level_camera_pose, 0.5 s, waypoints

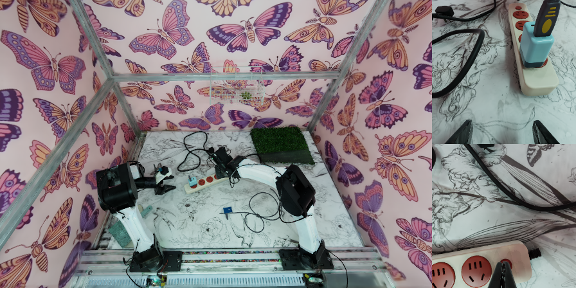R 34 810 514, -12 86 50, 98 2 21, 0. L -229 834 461, 82 50 28, 32 1 -95, 57. Camera 871, 0 75 66, 100 0 0
R509702378488586550598502521000 L443708365582550528532501405057

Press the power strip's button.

R510709377489587548598500521000 L443708365582550528533500405058
